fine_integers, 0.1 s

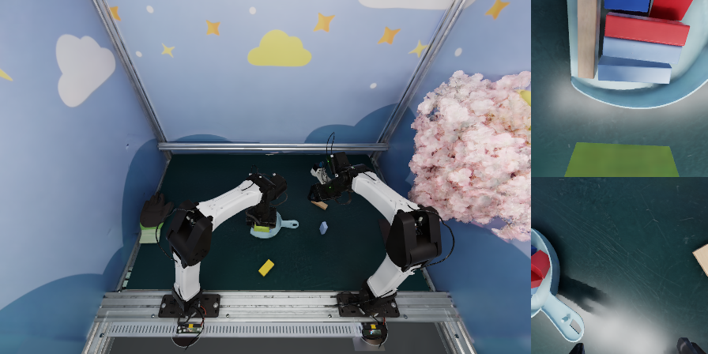R 364 -157 144, 25 38 -89, 35 -89 -28, 50. L 247 61 116, -3 0 -100, -10 -99 0, 59. Camera -135 56 869, 64 -1 -77, 0 -100 1
36357,-15660,14387,-27236,-4429,-4543,4964,24689,6131,11577,-31369,1616,499,5875

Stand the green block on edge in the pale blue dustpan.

38946,-18850,10456,-28228,-10261,-1845,5076,25744,6283,10607,-31381,2447,110,4830
